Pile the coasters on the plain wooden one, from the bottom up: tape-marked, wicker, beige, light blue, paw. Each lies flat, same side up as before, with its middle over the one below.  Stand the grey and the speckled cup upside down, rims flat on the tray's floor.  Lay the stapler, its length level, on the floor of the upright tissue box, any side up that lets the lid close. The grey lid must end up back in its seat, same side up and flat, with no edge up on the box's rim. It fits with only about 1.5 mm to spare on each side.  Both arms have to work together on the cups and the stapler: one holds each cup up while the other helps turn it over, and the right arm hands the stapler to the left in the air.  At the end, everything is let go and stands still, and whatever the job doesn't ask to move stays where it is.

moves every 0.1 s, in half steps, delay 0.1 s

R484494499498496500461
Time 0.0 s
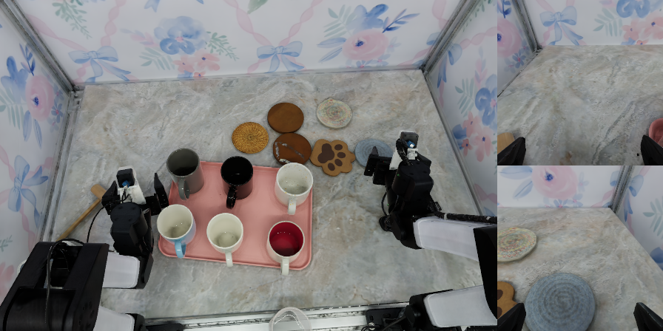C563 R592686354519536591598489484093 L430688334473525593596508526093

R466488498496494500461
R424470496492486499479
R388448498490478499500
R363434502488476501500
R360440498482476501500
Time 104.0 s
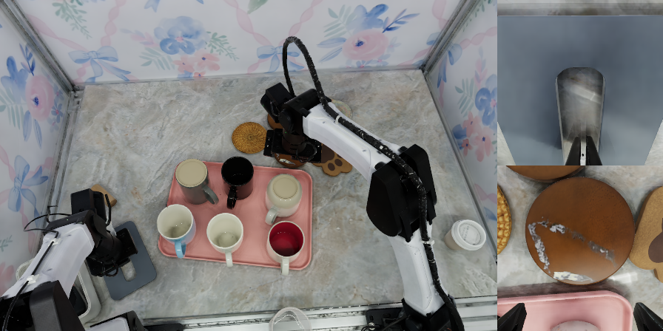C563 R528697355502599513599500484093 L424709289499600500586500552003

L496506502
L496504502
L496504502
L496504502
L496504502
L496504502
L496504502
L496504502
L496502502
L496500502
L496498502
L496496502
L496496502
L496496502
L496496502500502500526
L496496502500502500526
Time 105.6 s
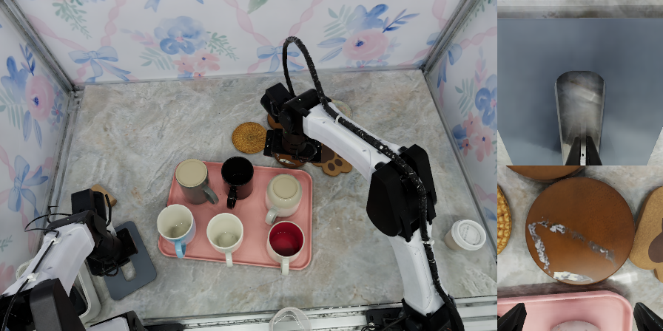C563 R528697355502599513599500484093 L424709289499600501586500552009

L494496502500502502514
L494496502500502502508
L496496502500500502508
L496496502500500502508
L496486502500500500508
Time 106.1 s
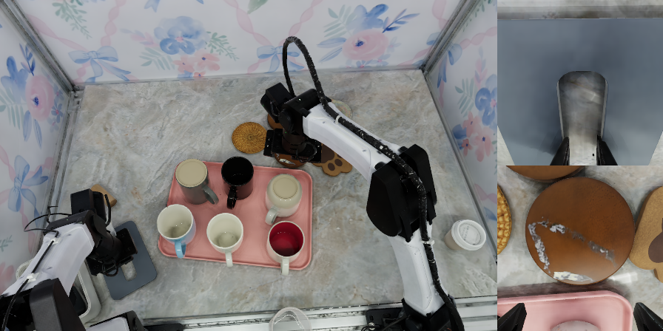C563 R528697355502599513599500484093 L424709289499600501586500551020

L496476502500500500508
L498452502500500500508
L500430502502500500508
L502412502502500502508
L504406494500500500508
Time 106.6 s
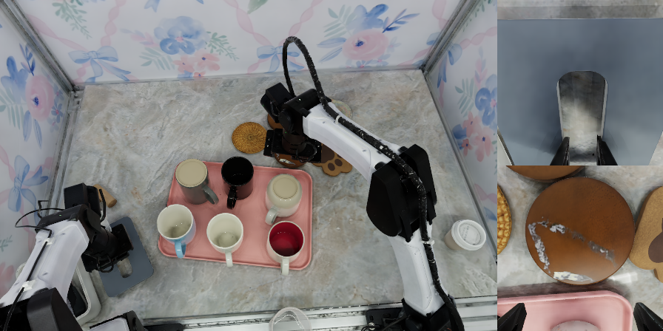C563 R528697355502599513599500484093 L423702290499600502586500551020

L499414484496500500508
L496422476496500500508
L475444464498500502508
L455460457500500504508
L434478449502502504508
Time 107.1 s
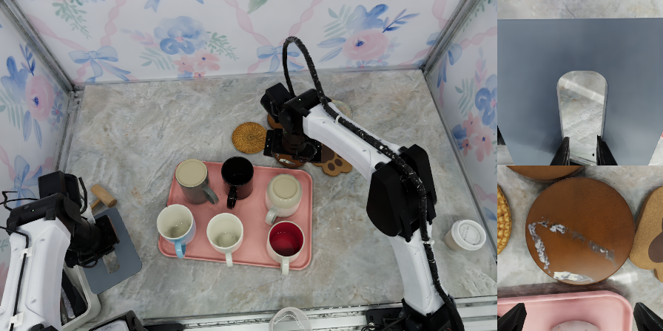C563 R528697355502599513599500484093 L420687289497600503585500552020

L423486450506506506508
L417490456508508507508
L417490460509512509508
L416492466511514509508
L414494472513516511508
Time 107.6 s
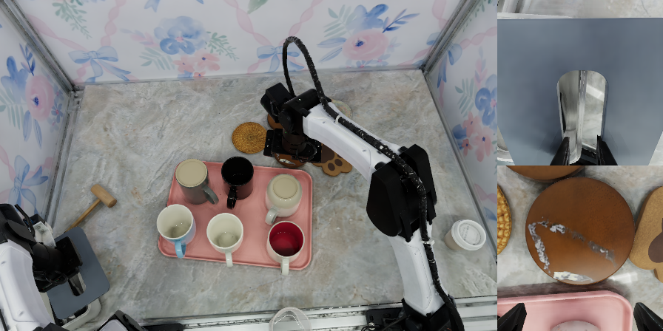C563 R528697355502599513599500484093 L402685275495600503582502558020

L423496484513516511508
L434498495515516511508
L455502509513514509508
L469506516513512509508
L480508523512510507508
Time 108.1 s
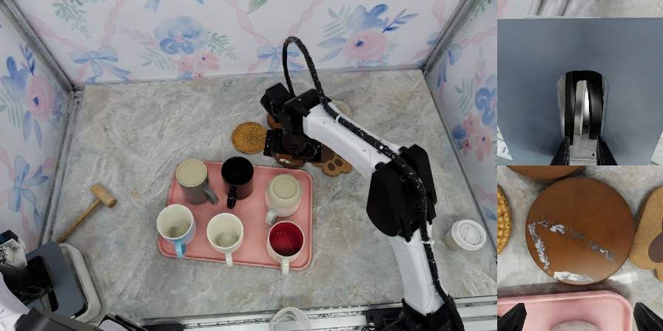C563 R528697355502599513599500484093 L392686269492600506584503555020

L487512519510506505508
L493516516508502503508
L497516514508502501508
L499514512508502501508
L499510512508500501508
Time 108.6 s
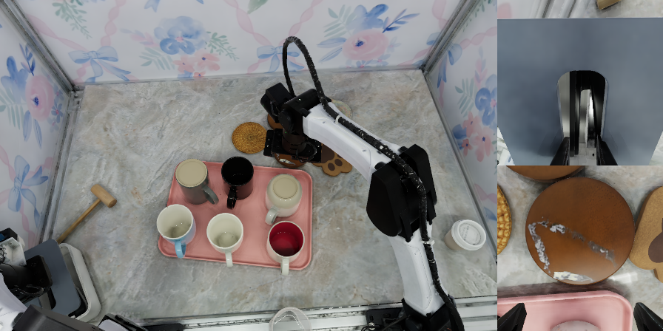C563 R528697355502599513599500484093 L391687271490599508585504552020

L499508512506500500508
L499508512506500500508
L499506512506500500508
L499506510506500500508
L501504508504500500508
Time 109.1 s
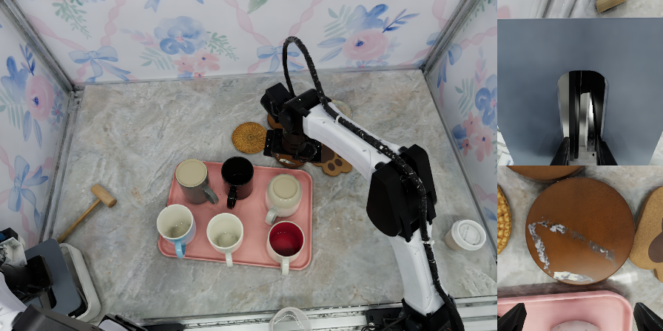C563 R528697355502599513599500484093 L390688271490599510585504552020

L500502506504500500508
L500500504502500500508
L500498502500500500508
L500500500500500500508
L500500498500500500508
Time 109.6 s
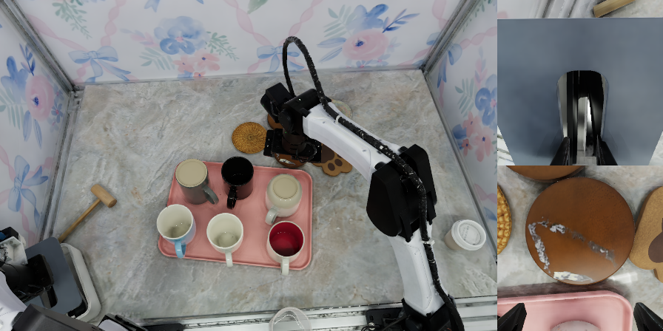C563 R528697355502599513599500484093 L390688272490599511585503552020

L500500498500498500508
L502502500500500500508
L502506498500500500508
L502510498500500500508
L500510496500500500508
L500510498500500500508
L498510498500498500508
L498512498500498500508
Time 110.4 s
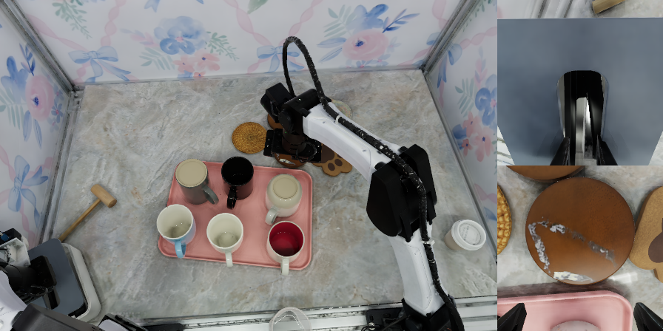C563 R528697355502599513599500484093 L391690272490599511585503552020

L498510498500498500508
L498508498500498500508
L498506498500498500508
L498504498500498500508
L498502498500498500508
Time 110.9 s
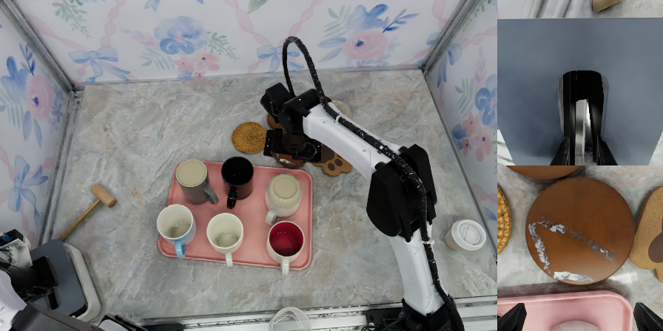C563 R528697355502599513599500484093 L391692272490599511585503552020

L498502498500498500508
L498502498500498500508
L498502496500498500508
L500502498500500500508
L500500498500500500508
L502502500500500500508
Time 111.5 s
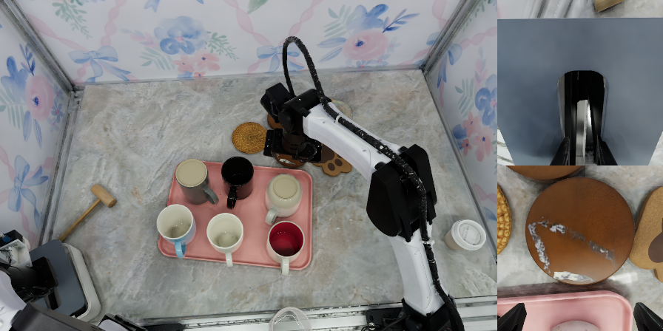C563 R528697355502599513599500484093 L391692272490599511585503553020

L502502500500500500508
L504502500500500500508
L508504503500500500508
L510504503500500500508
L512504505500500500508
L514504503498500500508
L516506503498500498508
L516504503498500500508
L510498505500500500508
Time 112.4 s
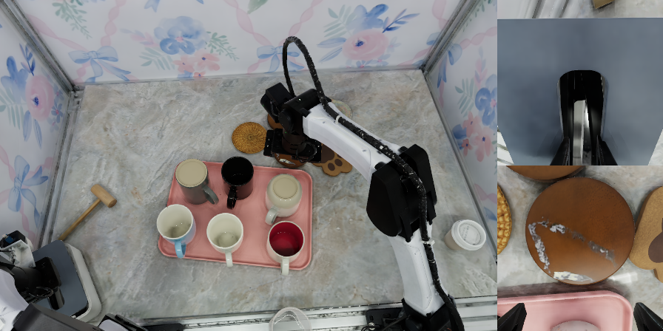C563 R528697355502599513599500484093 L392693272490599511584503554020

L508496505500502502508
L508498505500502500508
L508498503500502500508
L508498501500502500508
L510498497500502500508
L511498493500502500508
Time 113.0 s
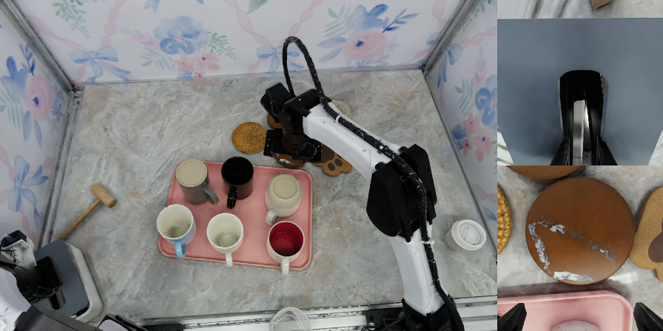C563 R528697355502599513599500484093 L392693272489599511584503554020

L511500489500502500508
L511500487500502498508
L509502485498502498508
L511502485498502496508
L509502485498502496508
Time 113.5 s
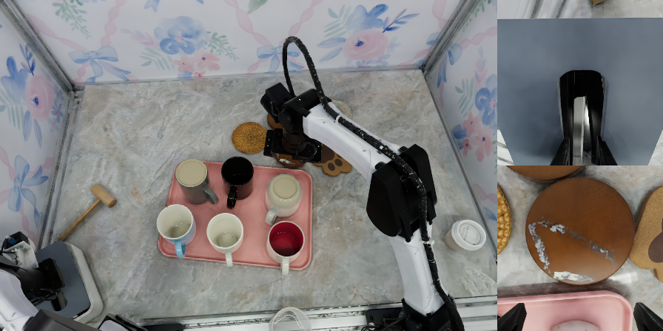C563 R528697355502599513599500484093 L393693271488599512584504554020

L509502487498504498508
L509500489498504498508
L507500490498504498508
L505498492498504498508
L505498492498504498508
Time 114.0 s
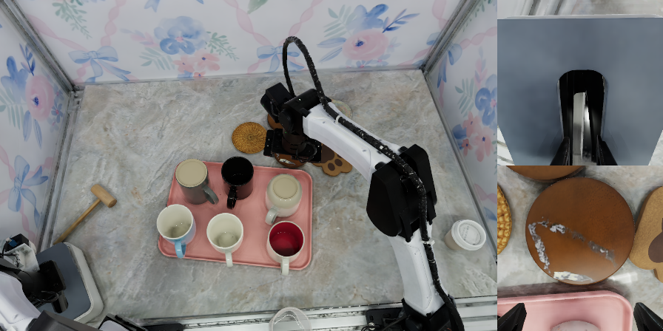C563 R528697355502599513599500484093 L394693270489599512584503554020

L505500492498504498508
L502500494498502498508
L502504496500502498508
L502508496498502500508
L502512496498500500508
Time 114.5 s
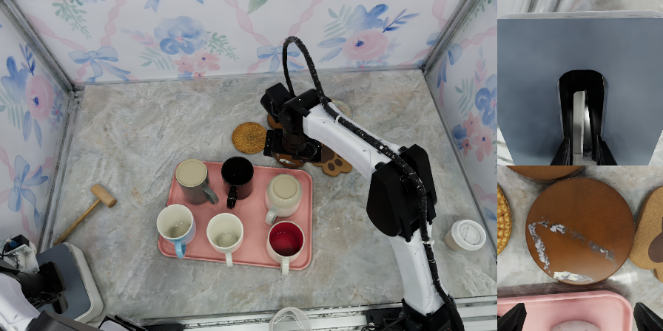C563 R528697355502599513599500484093 L394693269489599512585503553020

L500512498498500500508
L500514498498500500508
L500514498498500500508
L500514498498500500508
L500512498498500500508
L500512498498500500508
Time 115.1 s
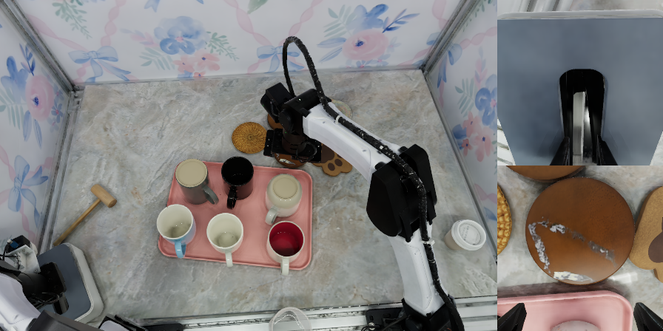C563 R528697355502599513599500484093 L394694269489599512585503553020

L500512498498500500508
L500510498498500498508
L500510498498500498508
L500510498498500498508
L500510498498500500508
L500510496496500498508
L500510496496500498508
L500510496492500493508
L500512496491500491508
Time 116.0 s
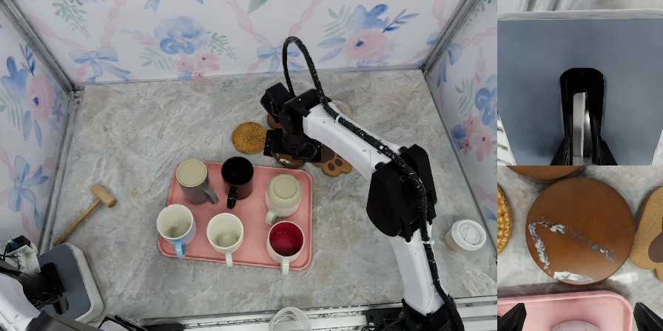C563 R528697355502599513599500484093 L394694269489599512585503553020

L500510496489500491508
L500506496489500491508
L500504496489500491508
L500504496488500493508
L500504496490498495508
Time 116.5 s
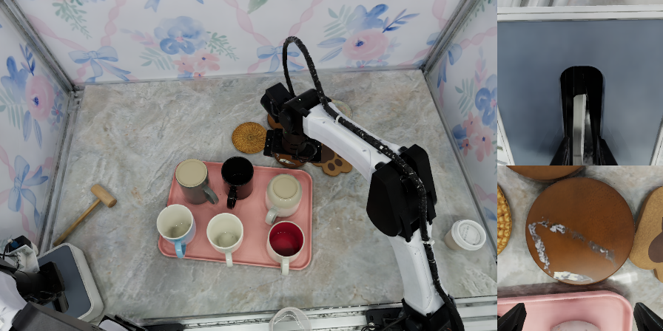C563 R528697355502599513599500484093 L394695269494599509585500553020

L500504496492498497508
L500504496492500497508
L500504496492500497508
L500504496492500497508
L500504496492498497508
L500504496492500497508
L500504496492500497508
L500504496492500497496
L500504496492498497500
L500504496492498497500
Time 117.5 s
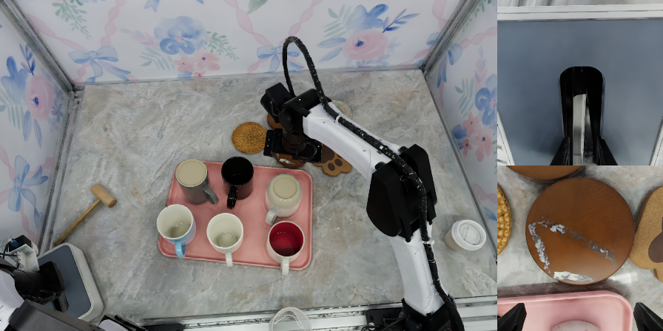C563 R528697355502599513599500484093 L394696269495600508585500553019

hold
L498496500
L498496500
L498496502
L496496504
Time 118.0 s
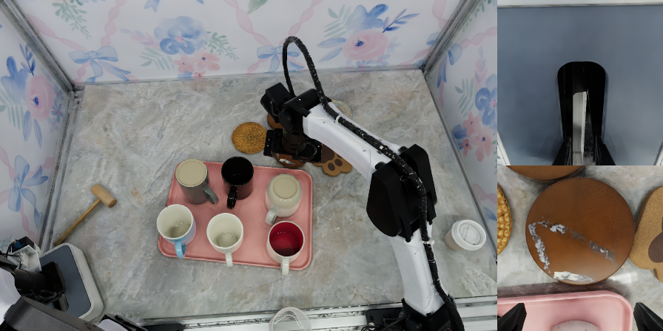C563 R528697355502599513599500484093 L395696268496600504585501553018

L496496504
L496496504
L496496504
L496496504
L496496504
L498498502
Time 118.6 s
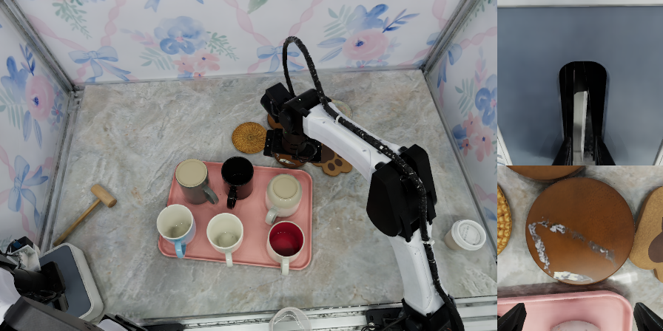C563 R528697355502599513599500484093 L394696268496600504585501553018

hold
L498500502502502500495
L498500502502502500495
hold
hold
